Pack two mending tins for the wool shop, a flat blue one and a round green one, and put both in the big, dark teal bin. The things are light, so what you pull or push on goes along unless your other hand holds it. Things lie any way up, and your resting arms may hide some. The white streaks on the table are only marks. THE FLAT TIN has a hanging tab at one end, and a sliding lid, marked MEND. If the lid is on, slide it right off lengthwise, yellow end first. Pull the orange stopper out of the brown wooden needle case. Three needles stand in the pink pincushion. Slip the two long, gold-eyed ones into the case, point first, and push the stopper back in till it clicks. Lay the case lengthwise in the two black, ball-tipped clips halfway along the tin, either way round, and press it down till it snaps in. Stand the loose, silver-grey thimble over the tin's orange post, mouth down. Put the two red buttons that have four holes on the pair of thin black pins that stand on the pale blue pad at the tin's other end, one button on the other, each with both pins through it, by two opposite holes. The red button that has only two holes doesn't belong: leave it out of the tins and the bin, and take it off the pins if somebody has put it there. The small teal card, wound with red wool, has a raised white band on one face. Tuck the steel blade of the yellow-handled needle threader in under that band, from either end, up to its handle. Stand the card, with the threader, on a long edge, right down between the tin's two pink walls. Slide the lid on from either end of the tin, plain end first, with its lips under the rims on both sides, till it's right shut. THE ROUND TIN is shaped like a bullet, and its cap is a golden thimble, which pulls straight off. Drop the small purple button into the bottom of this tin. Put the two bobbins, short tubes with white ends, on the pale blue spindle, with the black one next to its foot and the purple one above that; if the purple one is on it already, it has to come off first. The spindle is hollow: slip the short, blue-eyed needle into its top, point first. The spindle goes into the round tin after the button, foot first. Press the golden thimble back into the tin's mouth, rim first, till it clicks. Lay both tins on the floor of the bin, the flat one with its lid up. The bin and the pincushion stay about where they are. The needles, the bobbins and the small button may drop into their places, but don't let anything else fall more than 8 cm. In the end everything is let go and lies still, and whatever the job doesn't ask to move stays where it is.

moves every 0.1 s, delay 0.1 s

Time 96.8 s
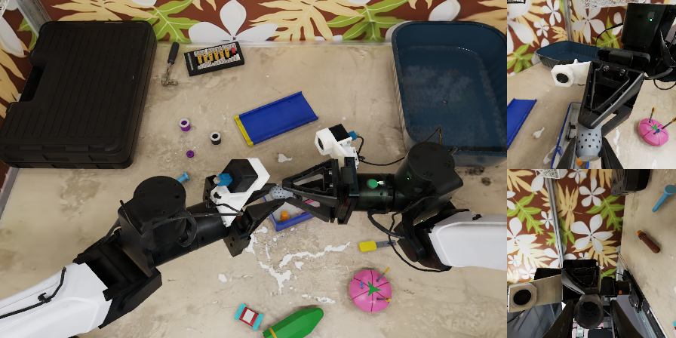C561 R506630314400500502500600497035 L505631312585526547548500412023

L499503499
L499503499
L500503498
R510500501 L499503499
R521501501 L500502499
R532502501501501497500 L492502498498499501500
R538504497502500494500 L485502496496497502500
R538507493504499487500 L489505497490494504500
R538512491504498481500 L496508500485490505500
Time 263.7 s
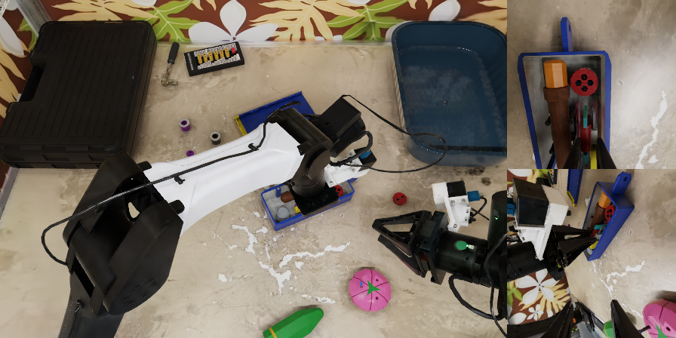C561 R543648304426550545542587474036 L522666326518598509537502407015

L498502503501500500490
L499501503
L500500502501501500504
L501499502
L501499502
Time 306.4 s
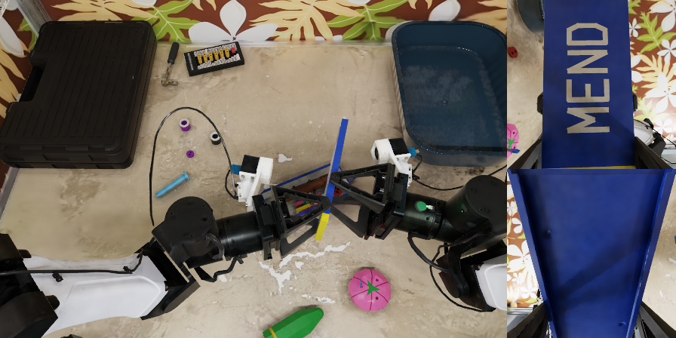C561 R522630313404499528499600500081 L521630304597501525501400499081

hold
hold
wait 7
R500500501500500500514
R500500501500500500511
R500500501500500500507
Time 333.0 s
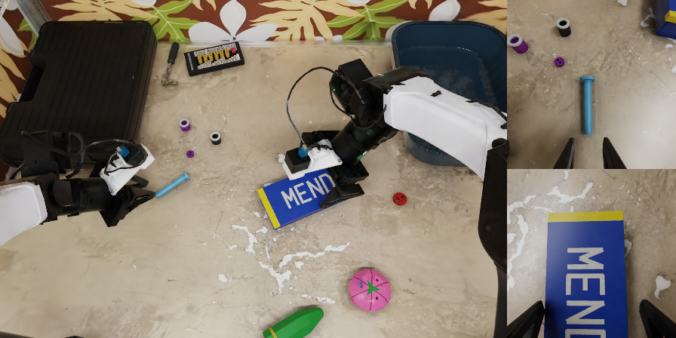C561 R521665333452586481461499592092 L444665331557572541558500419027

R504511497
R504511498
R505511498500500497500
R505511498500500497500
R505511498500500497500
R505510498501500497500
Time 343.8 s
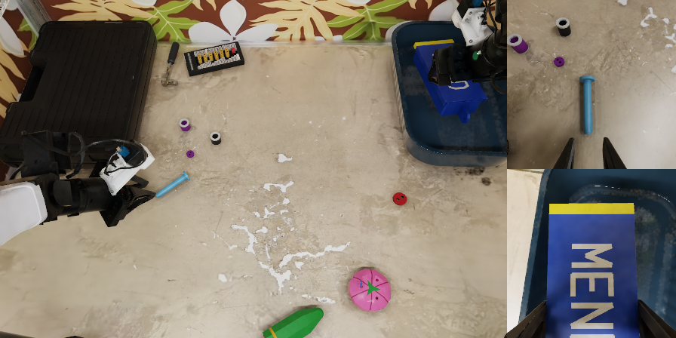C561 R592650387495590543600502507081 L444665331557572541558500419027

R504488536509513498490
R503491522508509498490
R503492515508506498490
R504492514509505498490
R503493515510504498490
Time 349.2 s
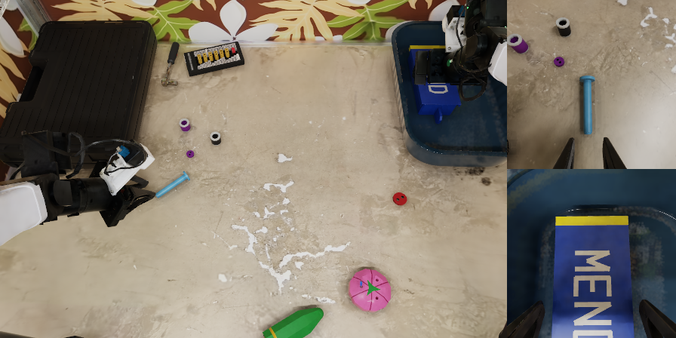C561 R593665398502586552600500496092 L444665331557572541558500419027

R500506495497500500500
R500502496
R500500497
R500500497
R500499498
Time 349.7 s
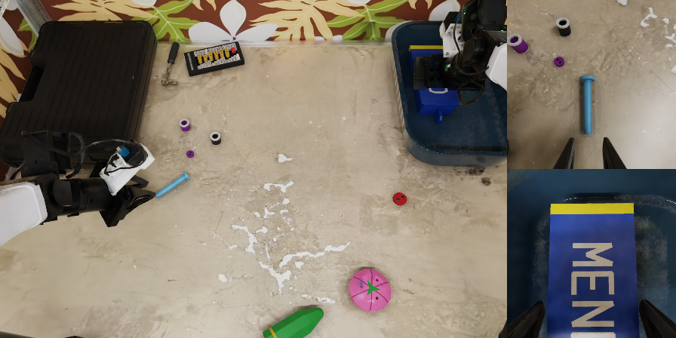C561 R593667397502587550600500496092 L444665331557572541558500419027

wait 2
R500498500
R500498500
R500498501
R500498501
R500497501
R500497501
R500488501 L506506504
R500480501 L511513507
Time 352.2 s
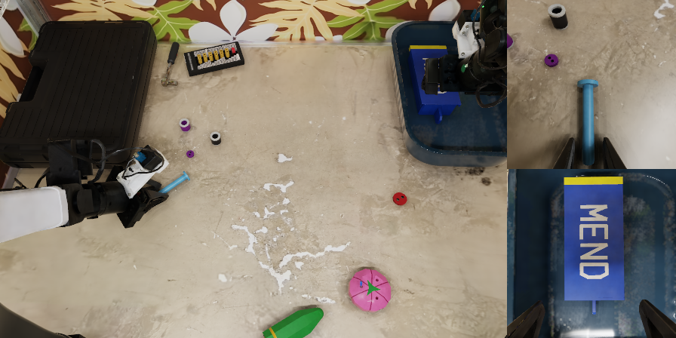C561 R592655382502590544600500496092 L448674334557571542559500419027

R504480497506501500500
R504480500506500500500
R503481503506500500500
R503482504506500500500 L500500500500500500481
R503482504506500500500 L500500500500500500481
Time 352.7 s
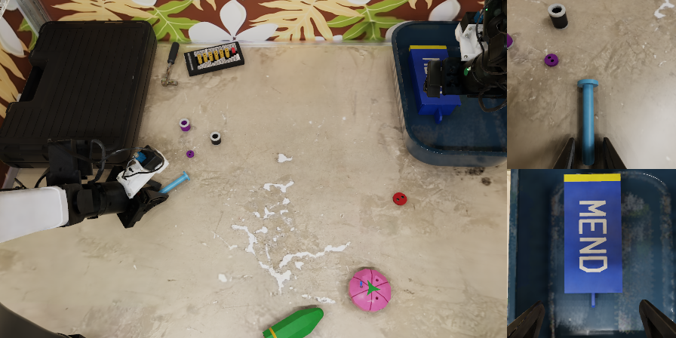C561 R592654380502589545600500495092 L448674334557571542559500419013

R503482504505500500500 L500500500500500500491
R503482504505500500500
R503483504505500499500
R502487503504500499500
R501493503
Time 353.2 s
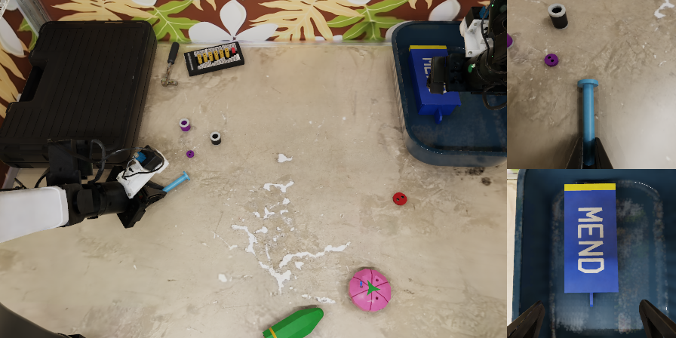C561 R593650381502587549600500495092 L448674334557571542559500419010

R500500501
R500503500
R500503500
R500503500
R500503500
R500503500
R499503500
R500503500
R500503500
R499503500
R500503500
R500503500
R500503500 L501486500
R499503500 L501472500
R500503500 L512468498501504506500
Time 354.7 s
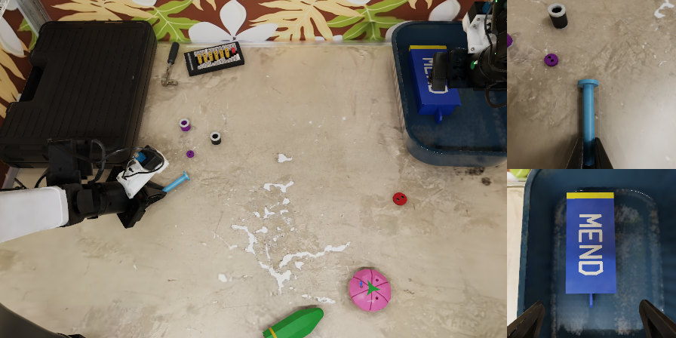C561 R593649381502587550600500495092 L449672333556572540559499419011

R500502500 L522465500504508511500
R500502500 L526473499505512516500
R500502500 L522483498505512519500
R500502500 L515488498505512522500
R500502500 L513488500507512523500
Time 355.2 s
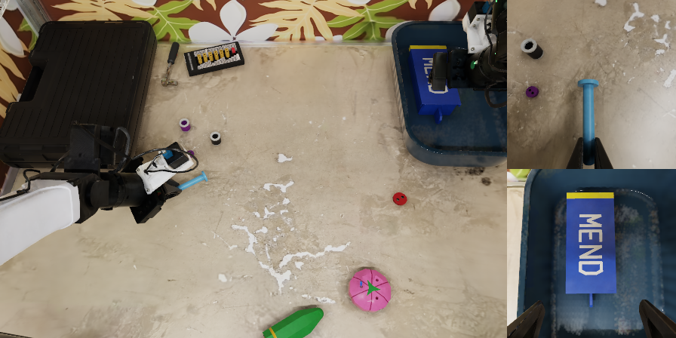C561 R593649381502587550600500495092 L459667331550579534545510411011

R500502500 L513485502508513524500
R500502500 L513483503509514524500
L513483503509514524500
L512483503509514523500
L512485502508513523500
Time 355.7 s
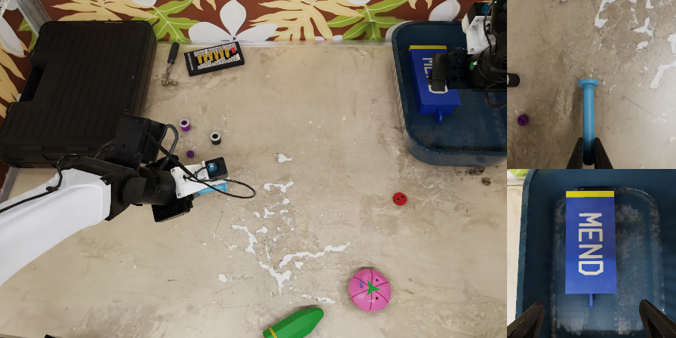C561 R593650381502587549600500495092 L468665329534589532521526406011

L512486502508513524500
L512488502507514524500
L511490501506514525500
L510491501506513525500
L511490501506513525500
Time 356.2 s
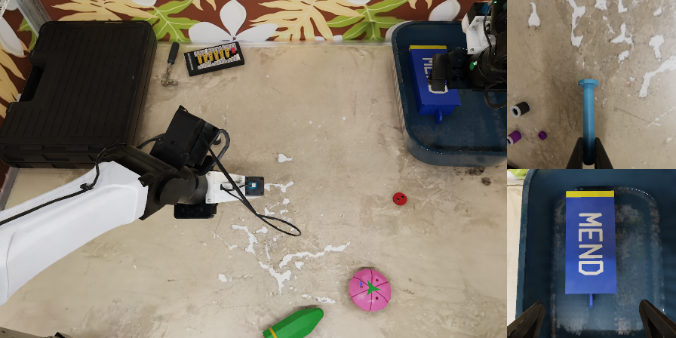C561 R593650381502587549600500495092 L477662328516592535494536407011

L512490501506513524500
L511490501506514524500
L511489501506514525504
L511489501506514525500
L511488502506514525500
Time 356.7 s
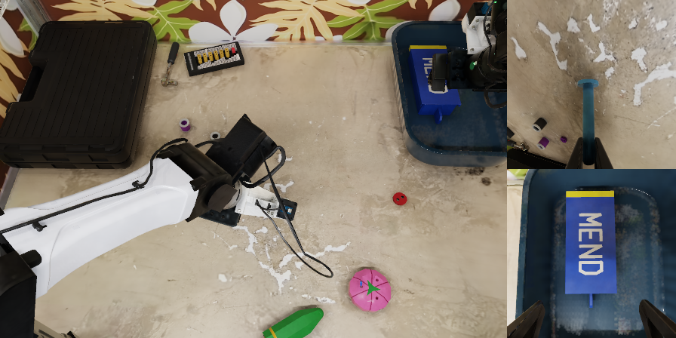C561 R593650381502587549600500495092 L486661326499592539466536413011

L510488501506514525500
L510487501507514525500
L510487501507514526500
L510487501507514526500
L510487501506514526500
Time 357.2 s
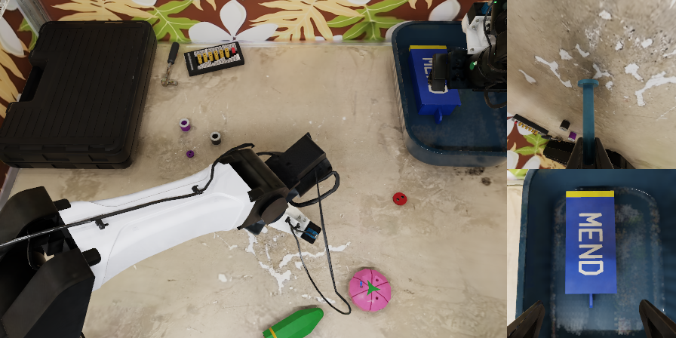C561 R593650381502587549600500495092 L496659325483586549439529427011

L510486501506514526500
L510486501506515527500
L510485501506515527500
L510485501506515527500
L510485501506514526500
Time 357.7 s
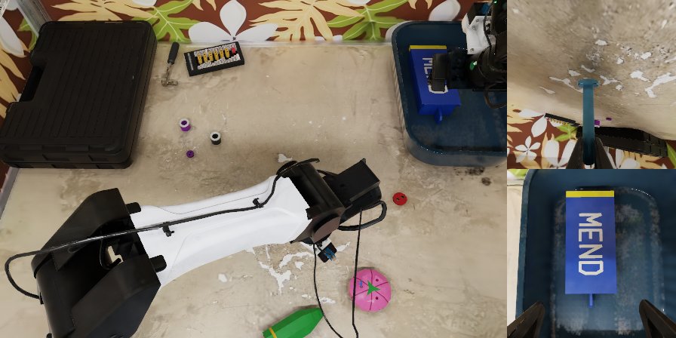C561 R593650381502587549600500495092 L505658323472576558420516442011

L508486501506512523500
L505487501505510520500
L501487502504507517500
L497491503503505513500
L495495504503503510500
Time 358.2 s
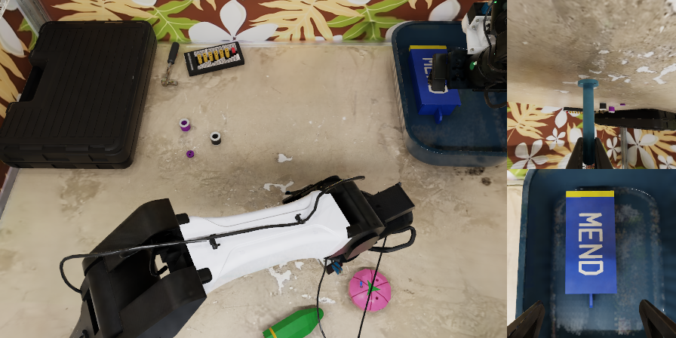C561 R593650381502587549600500495092 L510657323468569564414506450011

L494498503502502509500
L495502502502502508500
L496503502501502508500
L497501502502502507500
L497499502502502506500
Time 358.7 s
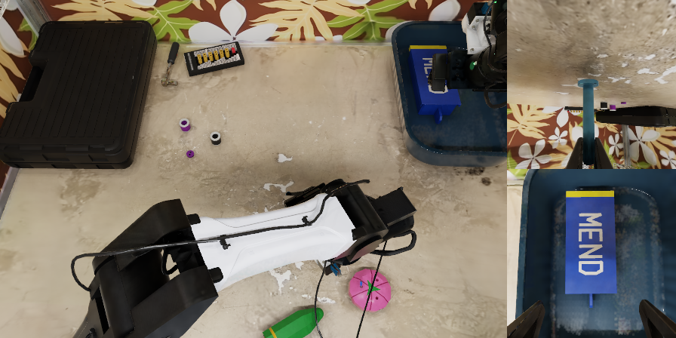C561 R593650381502587549600500495092 L510659323466568565413503451011

L497497503502502505500
L496495503502502505500
L495495503502502505500
L495495502502501505500
L494495502501501506500
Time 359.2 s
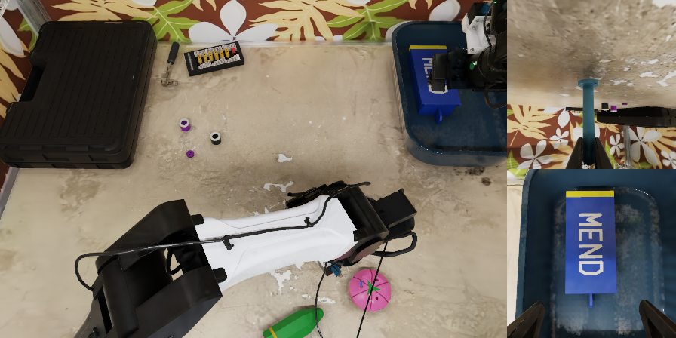C561 R593650381502587549600500495092 L510659323466567566413503451011

L495496501501501505500
L496497501500501504500
L497498501
hold
hold
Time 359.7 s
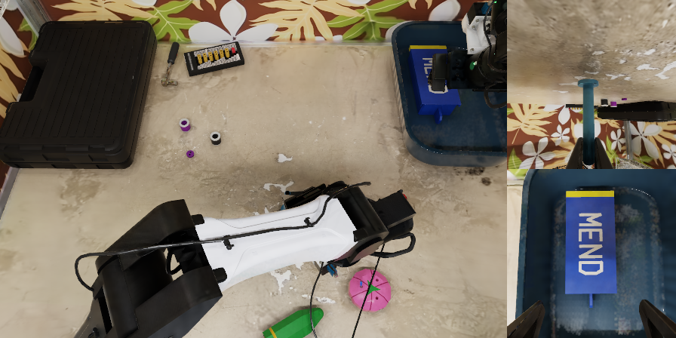C561 R593650381502587549600500495092 L509658323464565567412500453011

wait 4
L500502501
L499505502499500499500
L499508503498500499500
L499510502
L499512501
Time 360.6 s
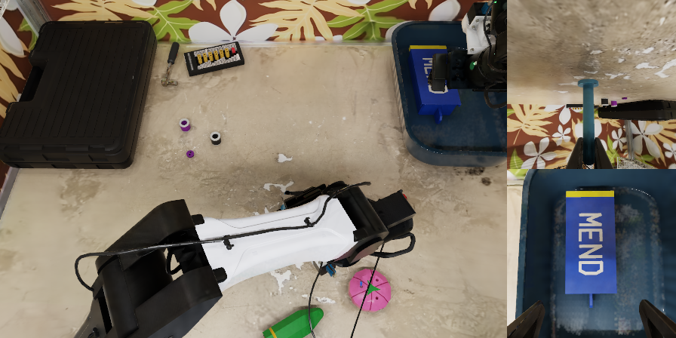C561 R593650381502587549600500495092 L509658324464565567412500453011

L498511500
L498510499
L498509499
L498508499
L498508499
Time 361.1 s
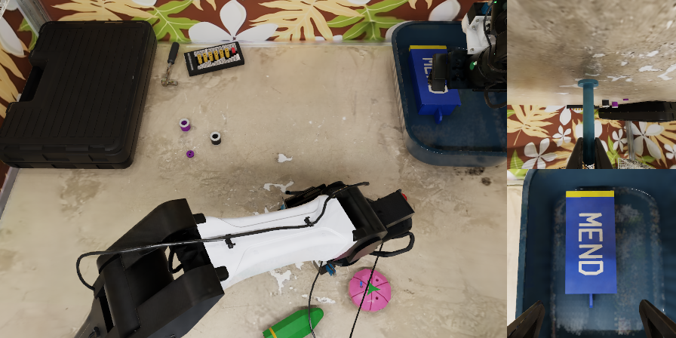C561 R593650381502587549600500495092 L509659324465565567412500453011

L498507499
L499505500498499499514
L500502500499499499514
L500501500499500499510
hold
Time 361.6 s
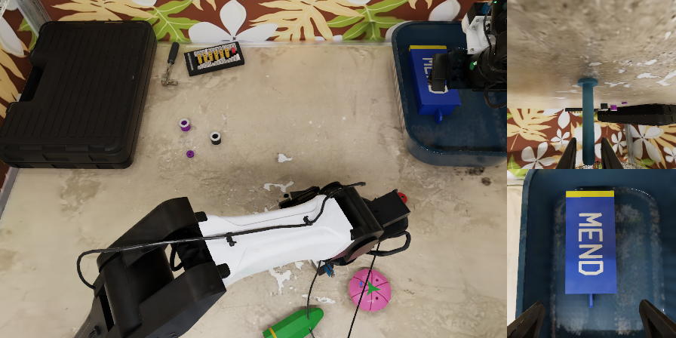C561 R593650381502587549600500495092 L508661324464567565412499453024

hold
hold
hold
L500498500
L500498500
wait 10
R494493489500499501489 L503490495
R489487478500498501489 L507483489
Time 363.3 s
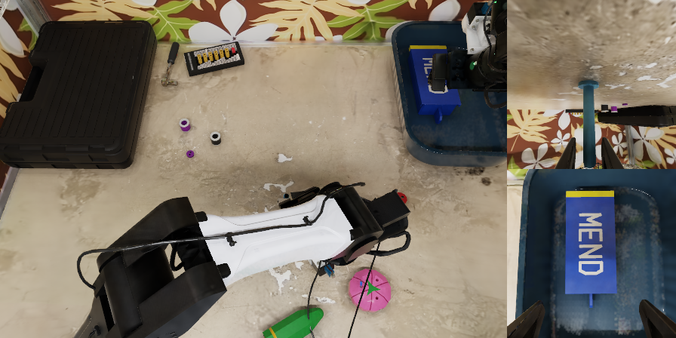C561 R593650381502587549600500495087 L509662324464567565412499453024

R480482468501495501477 L507474487
R474473464503492501482 L508468486
R469467468506490501491 L505467486
R463472474506488502481 L492465486
R458481479506487502482 L481463487
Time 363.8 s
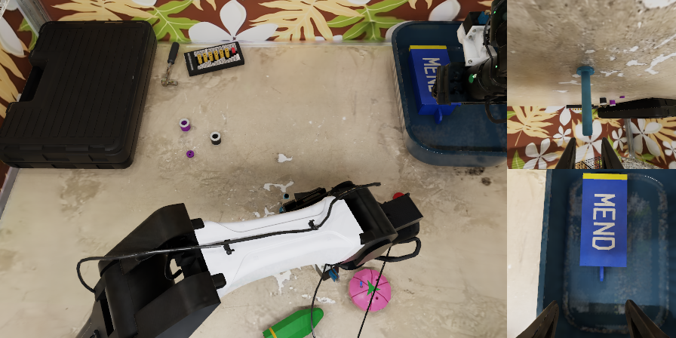C561 R585644369499587550600500502055 L509654320464567565412497453024

R454488481505486503491 L472462487
R451491482504485503491 L465472485
R451490484505485503491 L462483484
R452488486506486503495 L460491483
R466489490505490503500 L476495490
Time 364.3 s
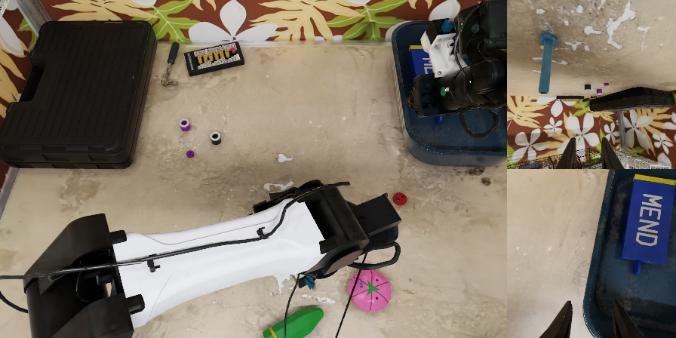C561 R565643363488585551598502520038 L493644313463567564412496453024

R466489490505490503500 L478496492501499497500
R464490490505489503500 L476498492502499496500
R456490487506487503500 L465500488
R464489489505489503500 L477497492501500497500
R464489490505490503500 L480501493501500497500
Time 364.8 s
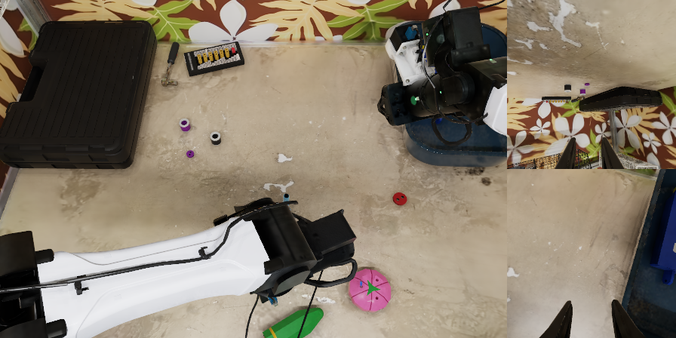C561 R552642360481584551595503531038 L482644309463567564412496453024

R464489491506490503500 L479508493501500497500
R457490489506488504500 L469515489
R465491490505490503500 L480508493
R465491490505490503500 L492509498502500496500
R464492491505490503500 L499514500502500496500
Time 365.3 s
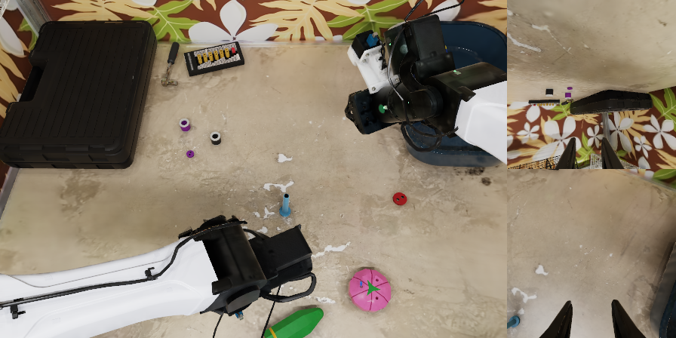C561 R538641358473582551591503542038 L472649306463567564412497452024

R457493490505488504500 L495521499
R465495491504490503500 L497514500
R465497493503490503500 L502506502502500496500
R463499495503489503500 L506499503502500496500
R455501495504487503500 L505498503502500497500
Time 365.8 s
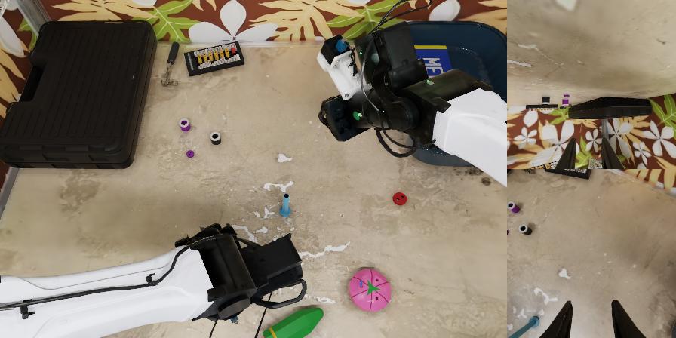C561 R527640356467580551586503551038 L470654305463567564412497452024

R462499496504489503500 L503498502
R461498497504489503500 L503498502
R460497499504489504500 L502498501
R452498499505487504500 L502498501
R447503496505485504500 L501498501
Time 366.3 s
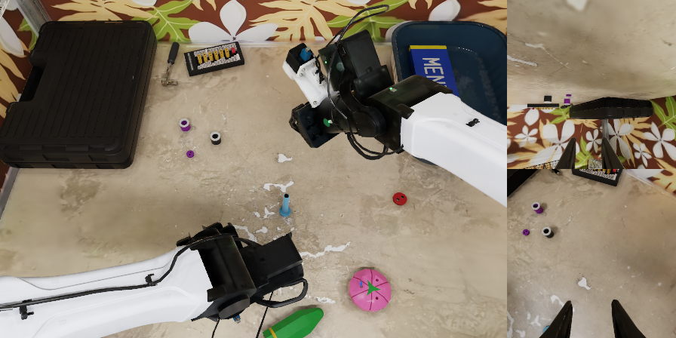C561 R510643354458577548577503563038 L471654305464567565412499452024

R447505497505485504500
R449506499505486504500
R451509504505486504500
R453513507505485504500
R455516509505485504500
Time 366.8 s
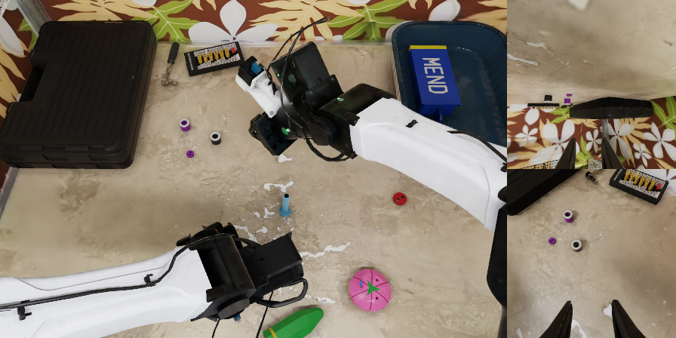C561 R494648355451575543567502574038 L471654305464567565412499452024

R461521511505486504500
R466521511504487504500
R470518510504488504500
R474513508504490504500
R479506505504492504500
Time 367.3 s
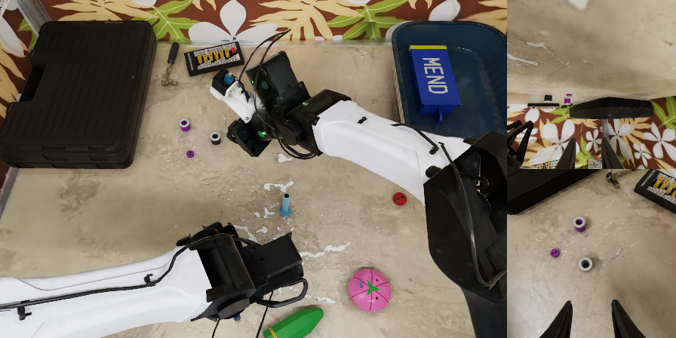C561 R484659360445574539558501581038 L471654305464567565412499452024

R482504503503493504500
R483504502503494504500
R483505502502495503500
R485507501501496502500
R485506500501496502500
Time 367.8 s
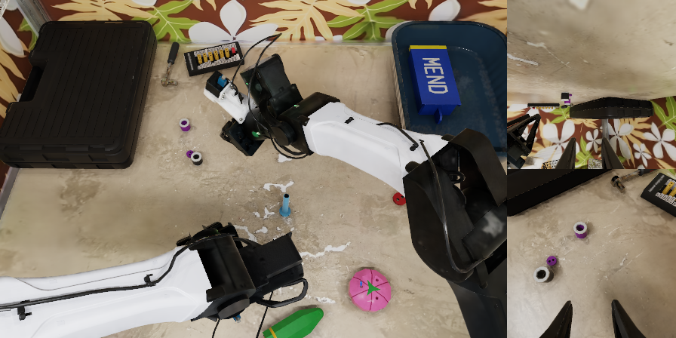C561 R481662363443572539556500583038 L471654305464567565412499452024

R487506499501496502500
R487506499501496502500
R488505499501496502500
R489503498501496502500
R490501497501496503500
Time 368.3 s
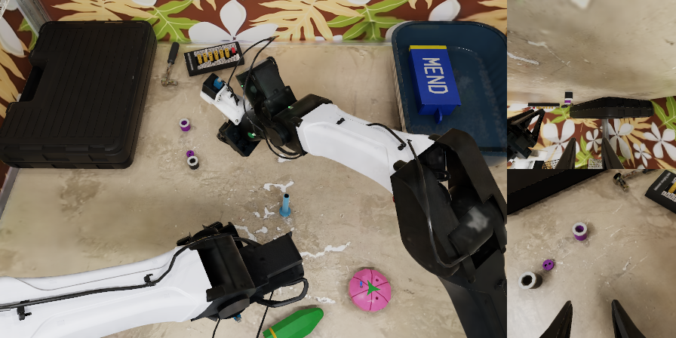C561 R479664364443573538556500583038 L471653306464567565412499452024

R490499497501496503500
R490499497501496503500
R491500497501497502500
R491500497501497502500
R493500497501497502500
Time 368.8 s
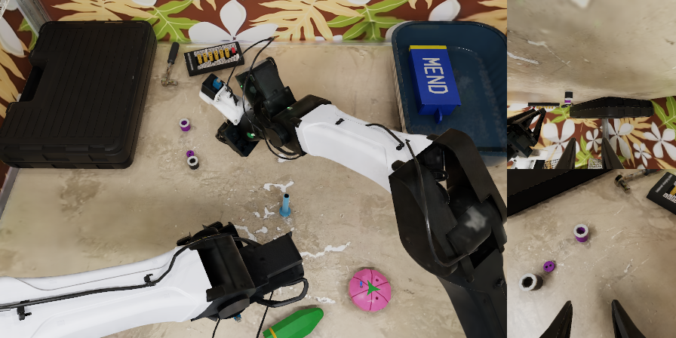C561 R478664364442572538555500584038 L471653306464567565412499452024

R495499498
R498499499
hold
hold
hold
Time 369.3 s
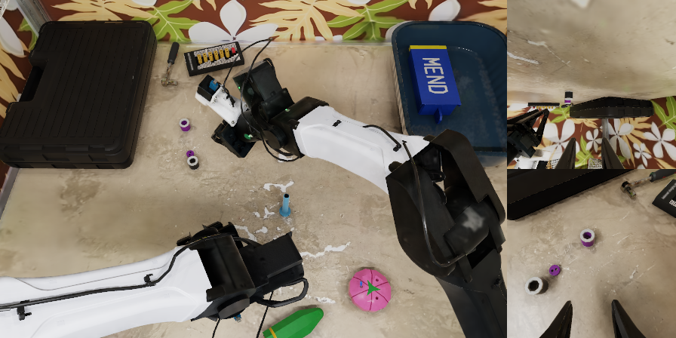C561 R476664363439570537553500585038 L471653306464567565412499452024

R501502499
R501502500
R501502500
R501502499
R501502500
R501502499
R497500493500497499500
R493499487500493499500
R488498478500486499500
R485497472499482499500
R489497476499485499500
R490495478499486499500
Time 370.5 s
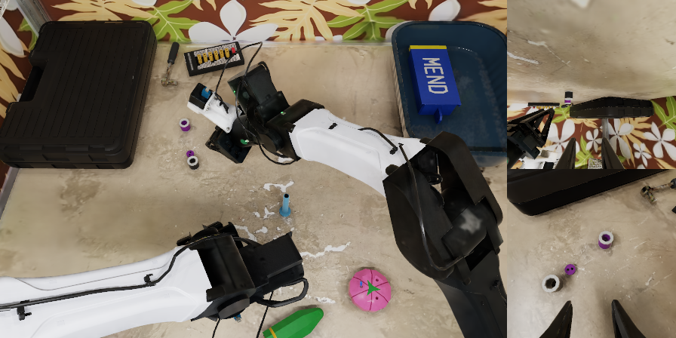C561 R472664357435571528539500592038 L471653306464567565412499452024

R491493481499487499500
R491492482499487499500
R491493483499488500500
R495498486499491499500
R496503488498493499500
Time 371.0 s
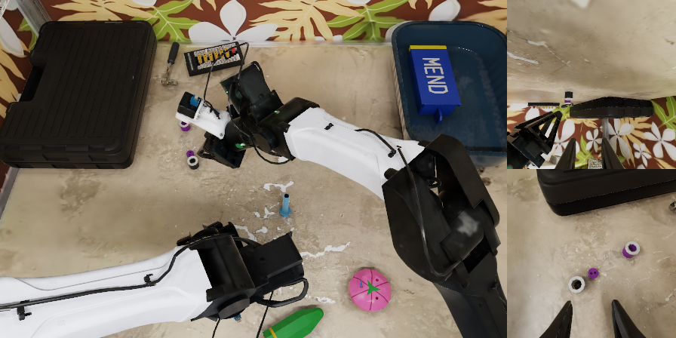C561 R469662352432570521528499596038 L471653306464567565412499452024

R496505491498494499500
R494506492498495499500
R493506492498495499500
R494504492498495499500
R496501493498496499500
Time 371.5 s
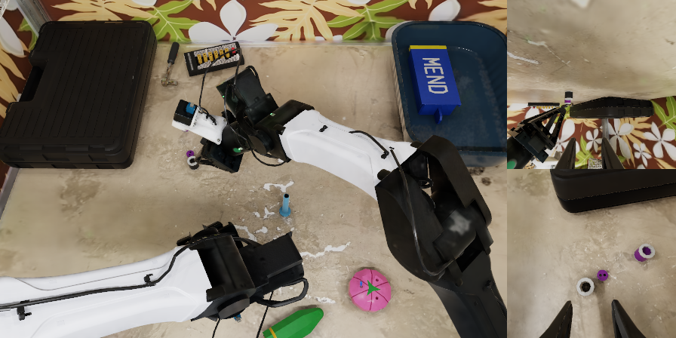C561 R467664351431571517523499597038 L471653306464567565412499452024

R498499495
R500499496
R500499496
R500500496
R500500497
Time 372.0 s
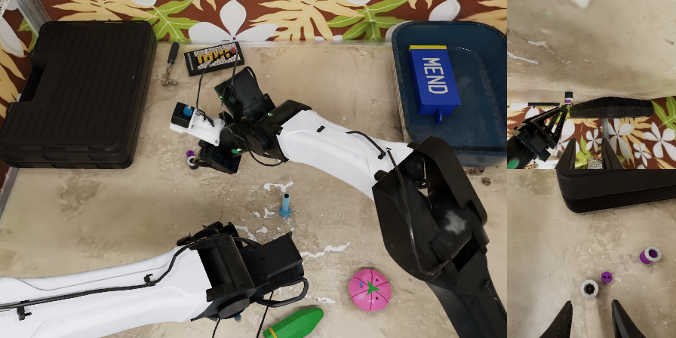C561 R466664350431571515521500598038 L471653306464567565412499452024

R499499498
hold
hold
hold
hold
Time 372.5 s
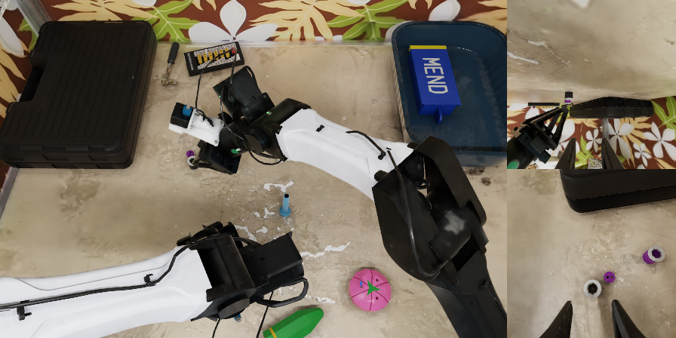C561 R466664349431572514520501598038 L471653306464567565412499452024

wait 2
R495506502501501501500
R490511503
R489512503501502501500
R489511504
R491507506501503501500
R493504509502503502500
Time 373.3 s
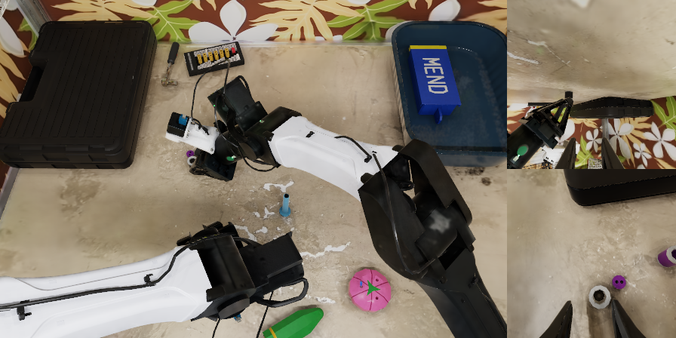C561 R463671348432572512519502598038 L471653306464567565412499452024

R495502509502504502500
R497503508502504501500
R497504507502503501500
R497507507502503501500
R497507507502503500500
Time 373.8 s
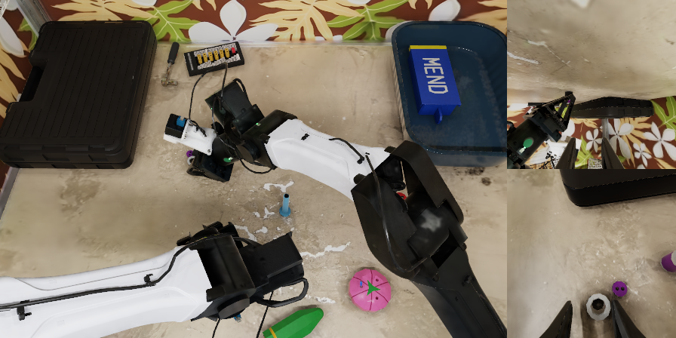C561 R462673349431572512519502598038 L471653306464567565412499452024

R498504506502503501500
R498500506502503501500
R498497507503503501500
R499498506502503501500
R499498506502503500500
